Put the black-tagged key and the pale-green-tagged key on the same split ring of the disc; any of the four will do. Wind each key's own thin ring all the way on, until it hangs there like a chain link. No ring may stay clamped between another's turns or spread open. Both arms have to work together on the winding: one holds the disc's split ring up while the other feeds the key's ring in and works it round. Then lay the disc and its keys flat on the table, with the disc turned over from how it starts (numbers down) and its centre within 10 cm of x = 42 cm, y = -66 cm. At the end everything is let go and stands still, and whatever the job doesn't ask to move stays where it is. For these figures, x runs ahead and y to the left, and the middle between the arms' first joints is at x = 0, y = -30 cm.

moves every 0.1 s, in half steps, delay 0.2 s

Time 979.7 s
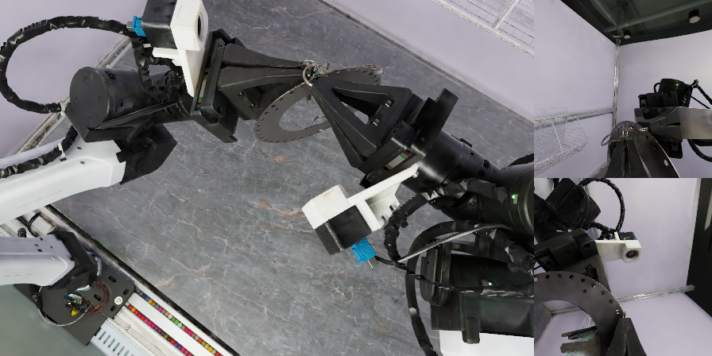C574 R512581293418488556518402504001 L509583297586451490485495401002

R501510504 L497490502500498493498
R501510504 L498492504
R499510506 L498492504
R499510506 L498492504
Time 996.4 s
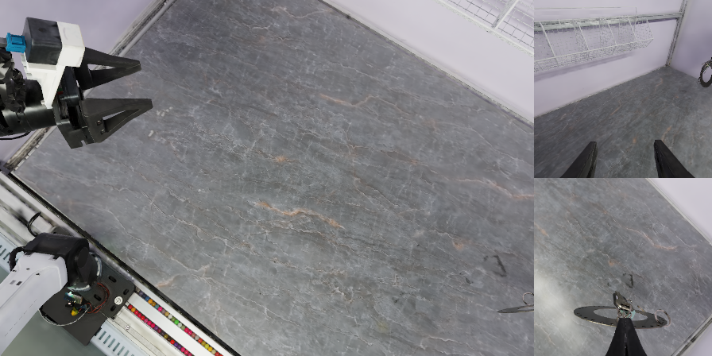C574 R607637246489581558597495525002 L463611309592522533534499406050

R506532491491496511499
R504530492494496512499
R505532494494496512499
R504532495492496513499
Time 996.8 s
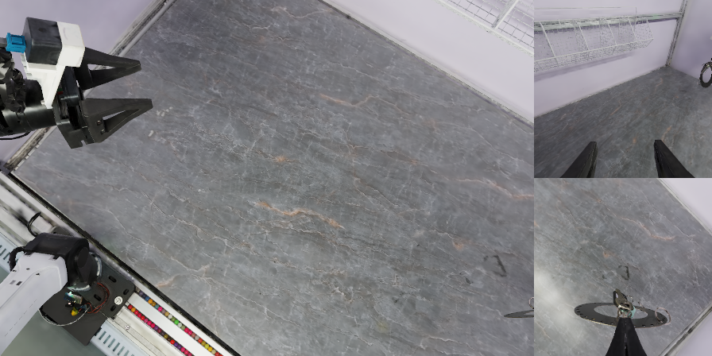C574 R610640244491584554597495524002 L463611309592522533534499406050

R504532495492496513499
R504530495494498512499
R499526496495498514499
R493524498498496514499
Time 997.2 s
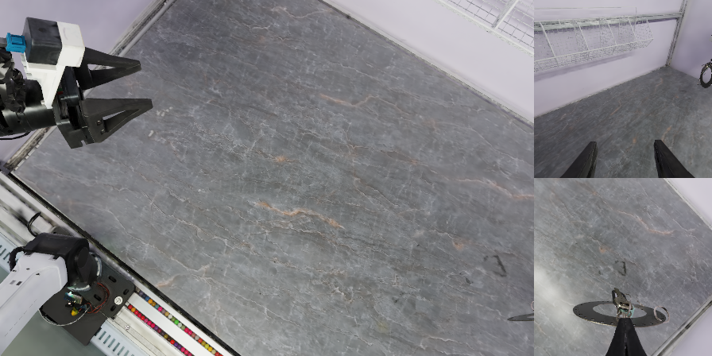C574 R613642243492585552597495523002 L463611309592522533534499406050

R491522501498496514499
R490522503498496514499
R488522501499496516499
R488522501499496516499
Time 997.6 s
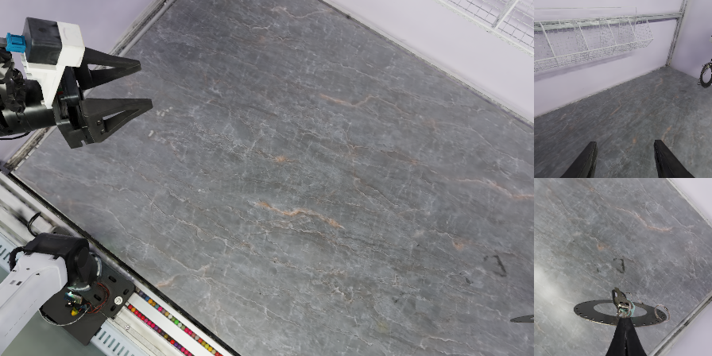C574 R614642243493586551597495522001 L463611309592522533534499406050

R490518503499496513499
R491508504503496510499
R491498504505496506499
R494494505505498504499
